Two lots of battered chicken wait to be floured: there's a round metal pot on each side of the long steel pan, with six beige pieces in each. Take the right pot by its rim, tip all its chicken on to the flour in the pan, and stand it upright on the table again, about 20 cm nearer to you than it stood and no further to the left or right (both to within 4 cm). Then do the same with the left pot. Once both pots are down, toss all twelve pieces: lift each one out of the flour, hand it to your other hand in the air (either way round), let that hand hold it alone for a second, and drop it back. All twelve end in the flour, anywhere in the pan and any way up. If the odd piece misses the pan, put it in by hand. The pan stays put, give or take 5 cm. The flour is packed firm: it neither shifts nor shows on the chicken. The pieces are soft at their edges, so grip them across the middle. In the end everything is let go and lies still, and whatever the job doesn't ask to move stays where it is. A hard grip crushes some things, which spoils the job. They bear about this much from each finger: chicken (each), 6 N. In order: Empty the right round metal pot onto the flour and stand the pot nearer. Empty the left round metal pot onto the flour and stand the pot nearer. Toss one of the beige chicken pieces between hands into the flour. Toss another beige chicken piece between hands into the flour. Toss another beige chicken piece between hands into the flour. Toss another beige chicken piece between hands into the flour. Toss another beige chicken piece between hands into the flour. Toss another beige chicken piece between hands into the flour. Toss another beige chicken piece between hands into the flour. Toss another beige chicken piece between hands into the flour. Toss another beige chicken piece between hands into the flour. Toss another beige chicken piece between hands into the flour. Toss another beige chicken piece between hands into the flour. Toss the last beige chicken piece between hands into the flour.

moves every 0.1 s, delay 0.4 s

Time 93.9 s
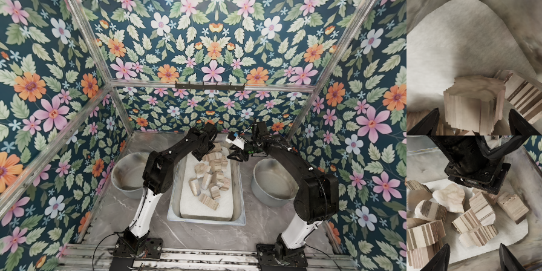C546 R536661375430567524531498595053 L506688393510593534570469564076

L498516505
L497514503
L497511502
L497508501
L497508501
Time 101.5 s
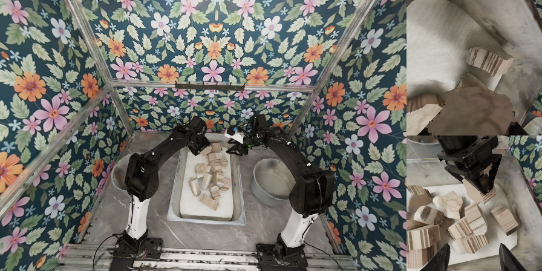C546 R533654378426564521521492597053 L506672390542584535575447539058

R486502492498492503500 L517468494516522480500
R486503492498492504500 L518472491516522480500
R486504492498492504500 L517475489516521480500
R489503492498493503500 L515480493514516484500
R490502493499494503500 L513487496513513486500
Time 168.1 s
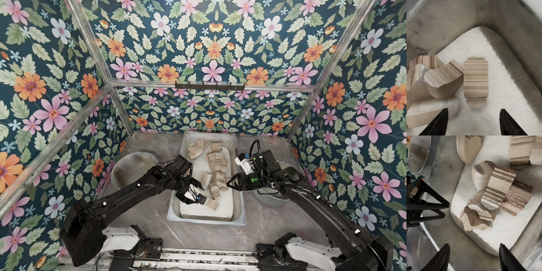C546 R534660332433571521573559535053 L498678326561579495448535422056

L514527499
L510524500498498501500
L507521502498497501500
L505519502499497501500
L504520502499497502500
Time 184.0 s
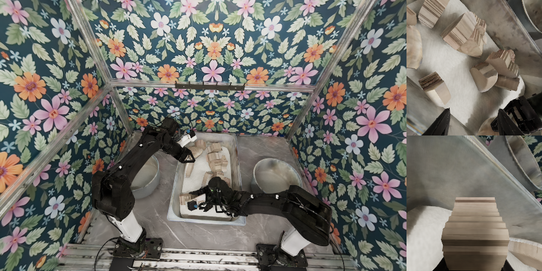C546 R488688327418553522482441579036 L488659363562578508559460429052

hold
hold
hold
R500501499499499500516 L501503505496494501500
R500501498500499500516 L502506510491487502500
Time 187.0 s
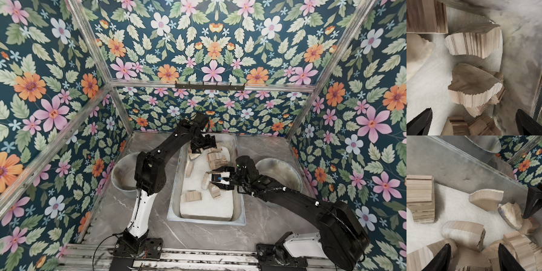C546 R515671346422552534504449586051 L511672388544588519589455502091

R522487531493505503500
R518487525495504503500
R515489520495503503500
R513492516495502502500
R513492518495502502500
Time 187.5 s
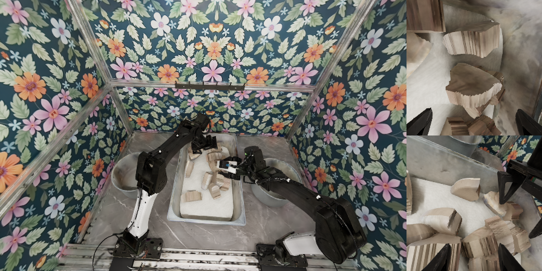C546 R524666359423551539514454588051 L512672387543588519590456502091

R513491518495503502500
R511492514496502502500
R508493510496501502500
R507494507497501502500
R506494507497501502500
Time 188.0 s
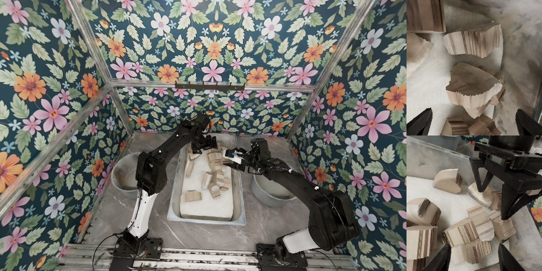C546 R531664368425551542521457588051 L512672387543588519590456502091

R506493507497501502500
R506493508497501502500
R506493508497501502500
R505494505497501502500
R503494502497501502500
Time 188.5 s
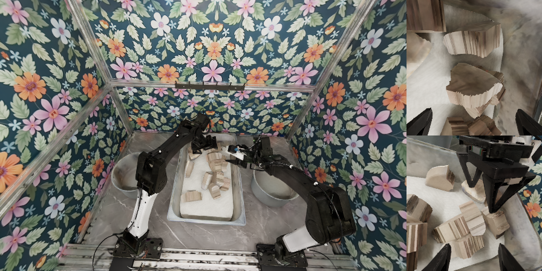C546 R534663372425551543524460588051 L512672387543588519590456502091

R502495501
R502495500
R502494500
R502495500
R501495501
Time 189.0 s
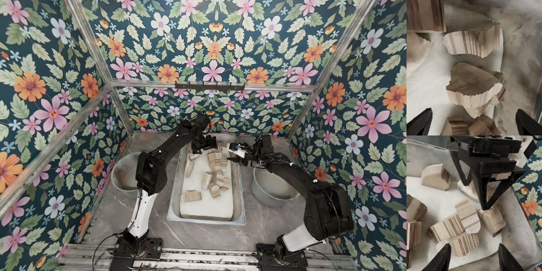C546 R536662375426551544526461588051 L512672387543588519590456502091

R500497500
hold
hold
hold
hold
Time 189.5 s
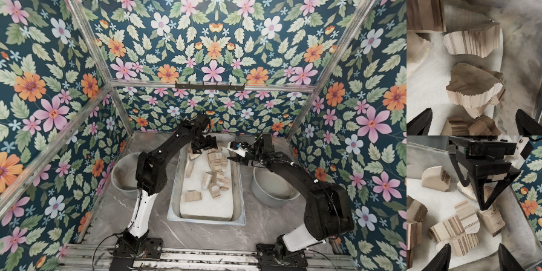C546 R536661375425550543526462589051 L512672387543588519590456502091

hold
L503507502
L507513503499501501500
L512523506
L514531508
L514532511
L509524510
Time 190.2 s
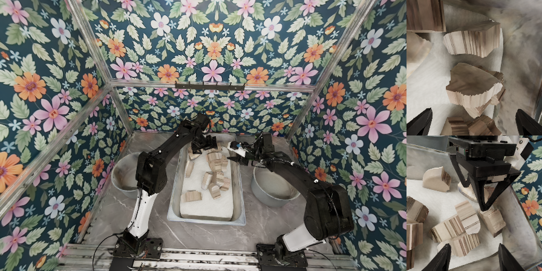C546 R536661375425550543526463589051 L512672387543588519590456502091

L507521509
L506520508
L506522508
L506523507
L505522506
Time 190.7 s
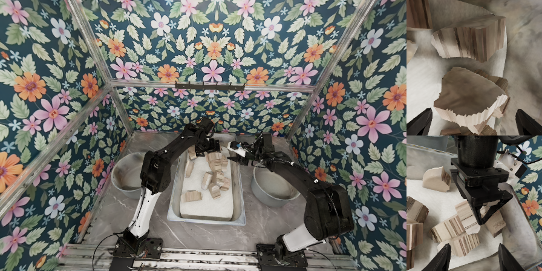C546 R536661375425550543526463589051 L516680388543589517590456501091

L504520506
L504519505
L504520505
L503518504
L502516504
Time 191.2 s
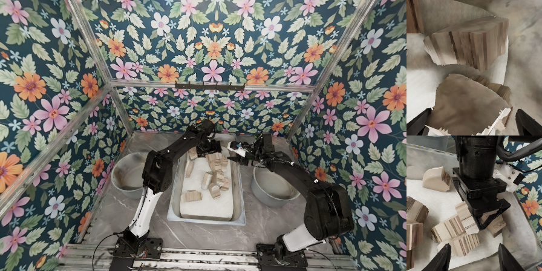C546 R536661375425550543526463589051 L518684389543588518590456501091

L501514503
L500512503
L500512503
L500512503
L500511502
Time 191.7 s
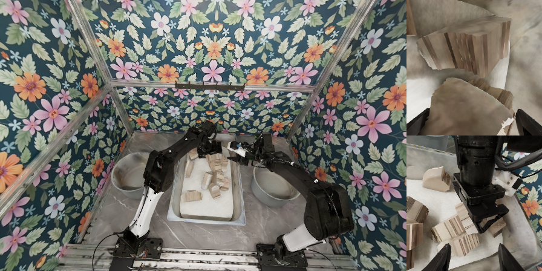C546 R536661375425550543526463589051 L519686390543588518590456501091

L499508501
L499503500
hold
L500498501
L500497501
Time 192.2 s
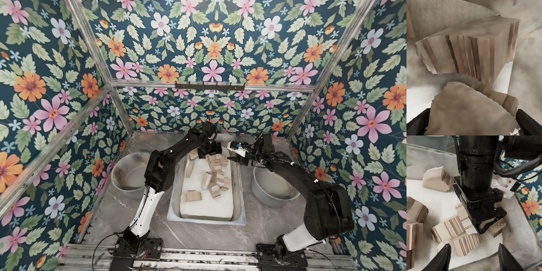C546 R536661375425550543526463589051 L519689390542589518590457501091

L500498500
L500498500
L500498500
L500498500
L500498500
L500498500
L500498500
L500498500
L500498500
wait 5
L501497500
L503497500
L503497500
L503497501
L502498501501500500492
L502498501500500500492
L501499500500500500495
hold
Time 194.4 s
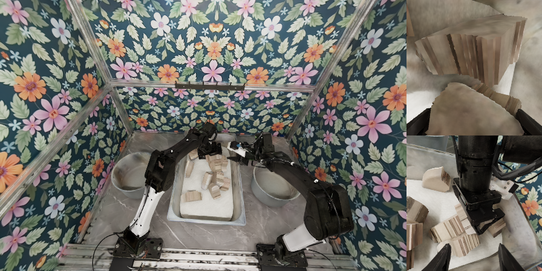C546 R536661375425550543526463589051 L519689390542589518590457502091

hold
hold
L501500500500500500494
L501501500500500500494
hold
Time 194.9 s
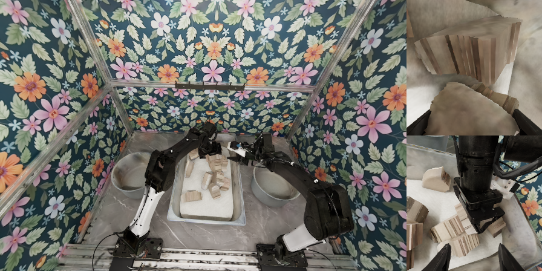C546 R536661375425550543526463589051 L520689390542589518590457502084

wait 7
R500499498502499500500 L501496501
R501498496504498500500 L500492501
R500496491507496500500 L500481500502502499500
R500494485510493500500 L499471498503503499500
R499491479514491501500 L498464493507507496500
R498484477517490502500 L497457489511511494500
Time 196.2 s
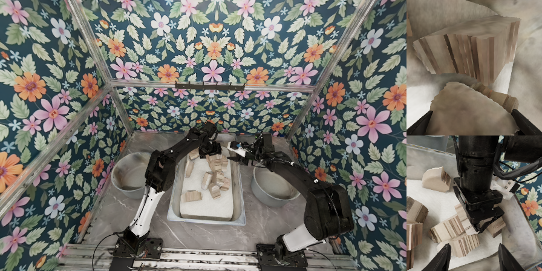C546 R536661375425550543526463589051 L520688390542589518590457502081

R496481476518489503500 L495452482516516491500
R495481477519488503500 L496443479520518487500
R494482476518488503500 L498440480523520484500
R494484476518488503500 L500442481524521483500
R492484476518488502500 L501446481525522483500
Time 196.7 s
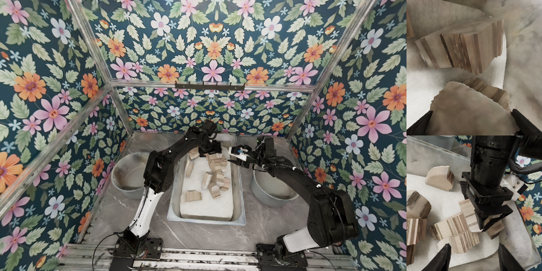C546 R536661371423546544520452585051 L519683388544588519590456496081

R491484475518487502500 L499451479524522484500
R489485476518487502505 L497452478525521484500
R486487476518487502505 L497450477525521483500
R484489478517488502500 L497451477525521483500
R484491481516489502500 L498454479523519484500
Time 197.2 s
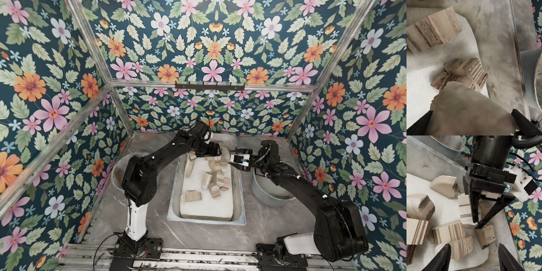C546 R535657365418537544512436576051 L517670377560577523579448468081

R486491484514490502500 L498460481521517486500
R490492487510493502500 L500469488516512490500
R491493489509493502500 L499474488515511491500
R491496490508494501500 L498478488514510491500
R490498490507494501500 L496480486513510491500
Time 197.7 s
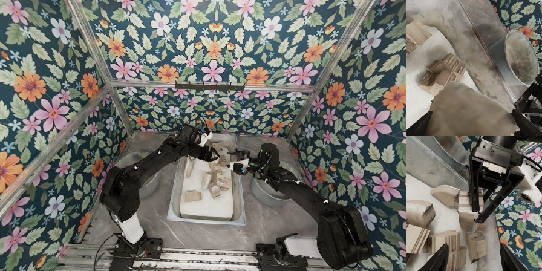C546 R531655360413529540505424565056 L515660369575563523563446444081

R490501491506494501500 L496477488513510491500
R491503492504494501500 L496476490513509491500
R493505492503495500500 L497477491512508492500
R493505492503495500500 L496481490512507492500
R492505492503495500500 L496483489512508492500
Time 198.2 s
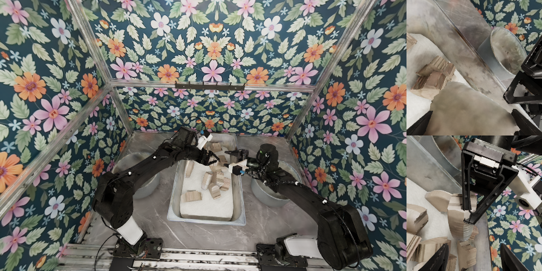C546 R528651359411523539502416555056 L515657364582555519551448432081

R493506493502495500500 L496484491511507493500
R494506493501496500500 L497482494510505493500
R496505492500497500500 L498480497509504494500
R497504492500497500500 L497481497508504494500
R497505492 L497482497507503495500
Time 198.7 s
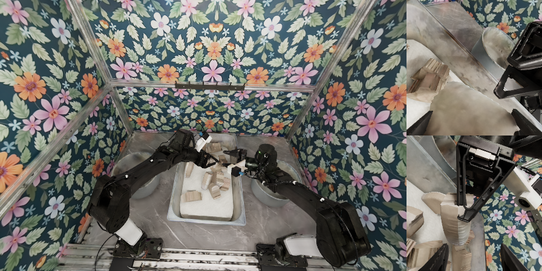C546 R526651359409521537500413550056 L514656361585550517544450426081

R497506492499497500500 L497482497507503495500
R498504493 L497485497506502496500
R499502495 L499490497504502497500
R499499498 L500497499
L500502500
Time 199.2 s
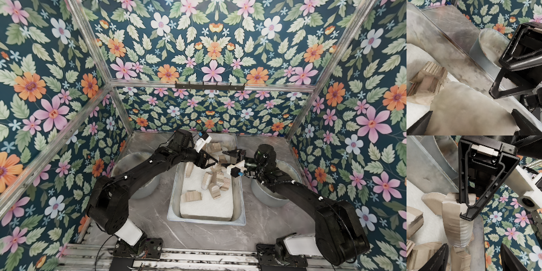C546 R525652359409521536499413549056 L514655360587547517541451423081

L499504500
L499504501
L499503501
hold
hold
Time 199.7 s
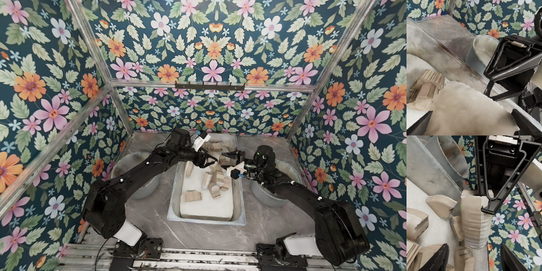C546 R525653357408521534498413550056 L513651360589542517537454420081

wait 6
R498499502499500498500
R495499503499499496500
R488500506499499495500
R483503509499499495500
R483510511497500495500
R489513511496502495500
R492512511497503496500
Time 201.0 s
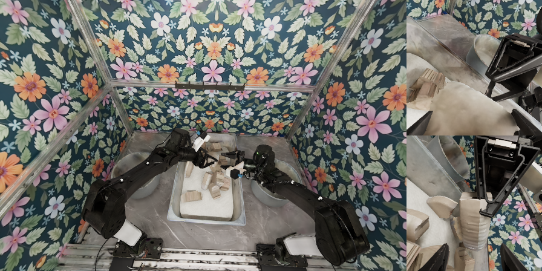C546 R524652357408522532497413549056 L513651360589542517538454420080

R493508511498503497500
R492507511498503498500
R492507511499503498500
R492506511499503499500
R492504511
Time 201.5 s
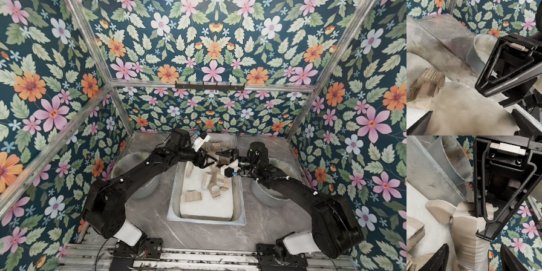C546 R518653358408525530493413550056 L513651360589542517538453420080

R493502511
R495500511500503500484
R497500510500503500484
R498500510499503500491
R499502508
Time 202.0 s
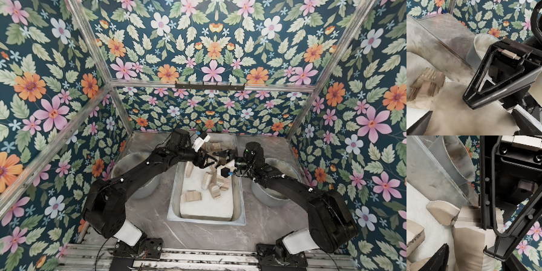C546 R515655359408527529491414550056 L513652360589543517538453420080

R499502508
R499501508
R499501507499502500495
R499500504500501500495
R500500502
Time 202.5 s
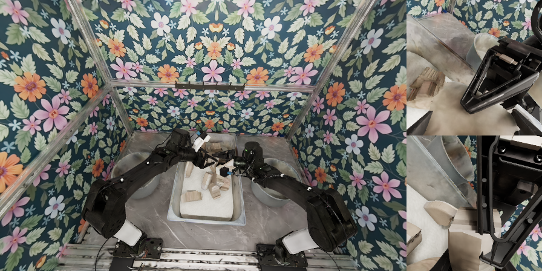C546 R514655360408526530492414550040 L513652360589543517538453420080

hold
hold
hold
hold
hold
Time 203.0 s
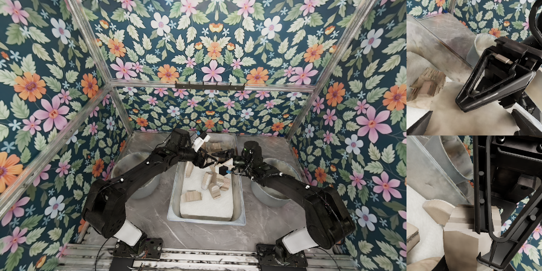C546 R514655361409527531492414551037 L513652360589543517538453420080

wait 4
L501499500500500500512
L501499500500500500512
L500499500500500500508
R500498499
R499497498
R499498498
R500498499
R500498499
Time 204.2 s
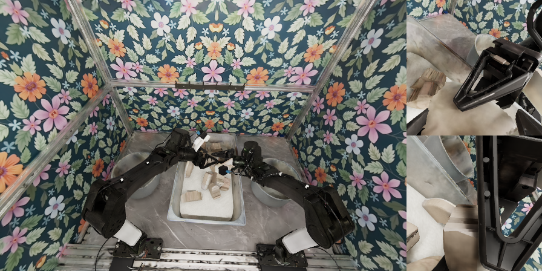C546 R514656362409527532492414551037 L513652360589543518538453420091

R500498499 L496498498
R499498498 L491496497
R500498499 L479490493501501501500
R500498499 L466484489
R500498499 L471483488
R499498498 L470489480506504504500
R499498499 L469499475508506507500
R500498499 L470505474507506508500
L469517472508506510500
L471530468509507512500
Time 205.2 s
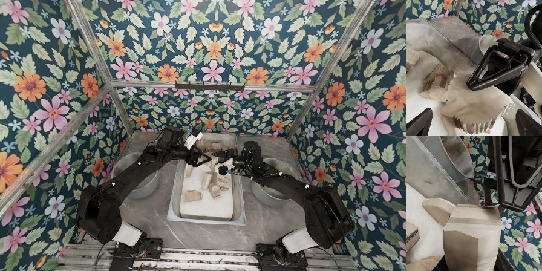C546 R514656362409527532492414551037 L504648360588543521541455421091

L473538466508507513500
R500498499 L473539467511506515500
R499498498 L474538468514506516500
R499498498 L479532474512505514500
R497500487498497498500 L481525477513504515500
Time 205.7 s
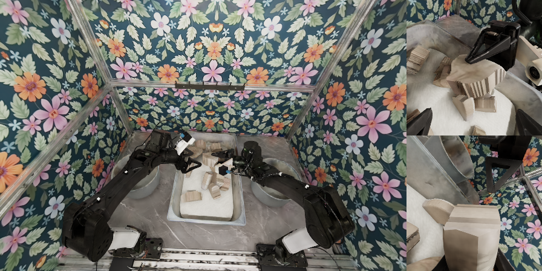C546 R514656362409527531492414551037 L495647354585547523540469414091

R494502475496494496500 L482520480515504516500
R491510463494491493500 L485518481512503515500
R490518456492490492500 L488516484509503513500
R491526457491490491500 L492516488504503510500
R494536457489490490500 L493517491501502508500
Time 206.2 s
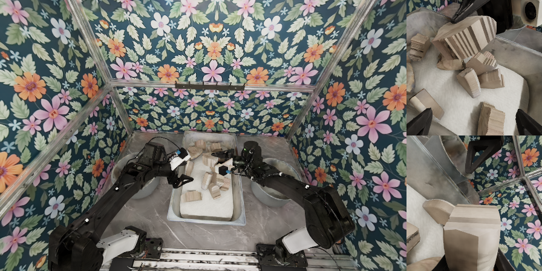C546 R514656361409527531492414551037 L486657344580554525537489408091

R495544456488490489500 L495517491499501506500
R496546456488490488500 L496515492498500504500
R496545456489490489500 L497514492497500503500
R497543456489490489500 L497513492497500503500
R498543458490490489500 L497513492497500503500
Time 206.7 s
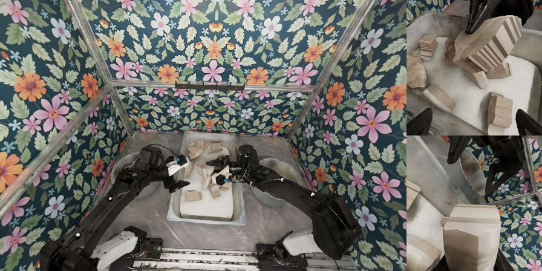C546 R508657347407534517480418553037 L482657341574559532534508406091

R499545460490490489500 L498511493497500502500
R500545463490491489500 L499507496
R501546467490492489500 L499503498
R502545471490493489500
R504537478491495491500
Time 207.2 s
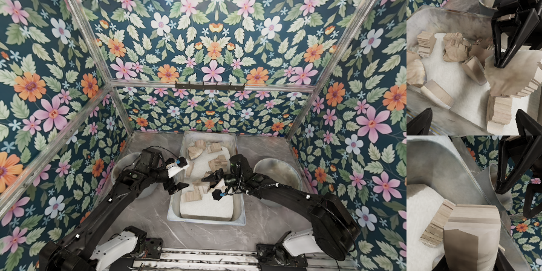C546 R503668333410543501465425557037 L482660340573561531534508406091

R505533481492496492500
R505532482492496492500
R505532482492496492500
R506532482493496492500
R506530483493496493500
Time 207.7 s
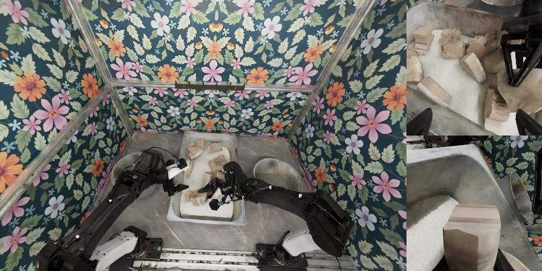C546 R501677325413548491456431557037 L481661339572562531534507406091

R506528483493496493500
R506528483493496493500
R506527483493496494500
R507525484494497494500
R507523486494497495500
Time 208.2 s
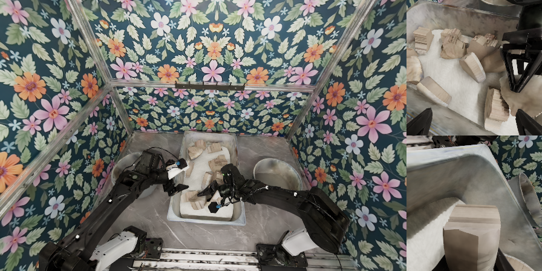C546 R500681322415550488452434558037 L481661339572562531534507406091

R507519487495498495500
R506518489495498496500
R507518489495498495500
R507518489495498496500
R506516490495498496500
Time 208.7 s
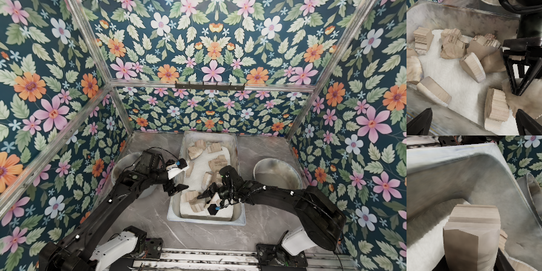C546 R500683321416552485450436558037 L481661339572562531534507406091

R504511492496498497500
R502504495
R501501497
hold
hold
